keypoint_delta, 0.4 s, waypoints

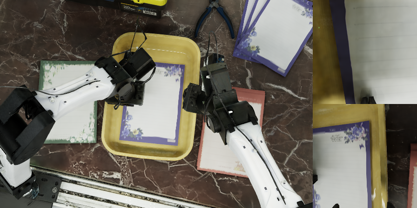R 98 958 226, -28 88 39, 93 35 -12, 46. L -75 1060 238, 11 99 -3, 99 -12 -11, 0. Camera 1078, 0 98 21, 100 0 0

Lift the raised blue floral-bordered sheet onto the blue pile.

R498523490496499501504502499 L530524495531491498532497497
